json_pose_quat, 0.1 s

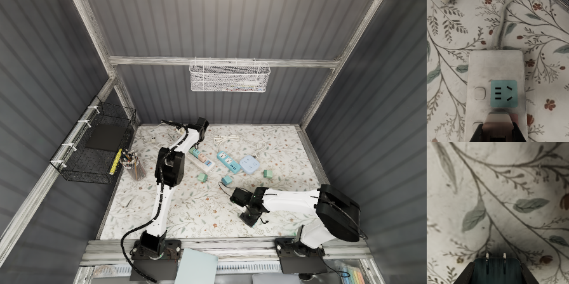R 121 -105 17, -1 -1 -100, 73 -69 0, 39. L 533 220 78, 40 47 -79, 74 -67 -2, 25. Camera -112 80 887, 63 -2 -78, -2 -100 1
{"right": {"position": [0.121, -0.105, 0.017], "rotation": [0.005, 0.918, 0.396, -0.006], "gripper": 0.039}, "left": {"position": [0.533, 0.220, 0.078], "rotation": [0.141, -0.866, -0.380, -0.292], "gripper": 0.025}}

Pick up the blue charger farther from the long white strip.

{"right": {"gripper": 0.000}, "left": {"position": [0.526, 0.218, 0.039], "rotation": [0.140, -0.880, -0.376, -0.254], "gripper": 0.000}}
